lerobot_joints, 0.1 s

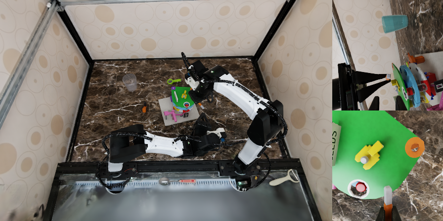R joints 35 100 91 -67 3 3, 314 -101 172, 22 10 -97, 51 -86 3, 9. L joints -81 109 65 14 -65 71, 209 -119 178, 95 -24 -21, -16 21 -96, 20. Camera -150 43 923, 47 1 -88, -2 -100 -2
{"right_j1.pos": 34.7, "right_j2.pos": 100.0, "right_j3.pos": 90.6, "right_j4.pos": -67.0, "right_j5.pos": 2.7, "right_j6.pos": 2.9, "right_grip.pos": 10, "left_j1.pos": -81.4, "left_j2.pos": 109.2, "left_j3.pos": 64.7, "left_j4.pos": 13.9, "left_j5.pos": -65.4, "left_j6.pos": 71.3, "left_grip.pos": 22}

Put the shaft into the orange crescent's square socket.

{"right_j1.pos": 34.7, "right_j2.pos": 99.7, "right_j3.pos": 90.2, "right_j4.pos": -66.8, "right_j5.pos": 2.6, "right_j6.pos": 2.9, "right_grip.pos": 0, "left_j1.pos": -81.4, "left_j2.pos": 109.6, "left_j3.pos": 64.6, "left_j4.pos": 13.9, "left_j5.pos": -65.7, "left_j6.pos": 71.3, "left_grip.pos": 22}
